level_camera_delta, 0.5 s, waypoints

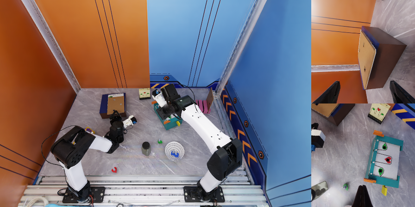R 37 645 499, -29 82 50, 77 -11 63, 0. L -244 774 553, -22 19 96, 16 97 -16, 76. Camera 879, 0 76 65, 100 0 0

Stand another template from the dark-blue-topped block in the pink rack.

R500500500500500500500 L499513496512510519499
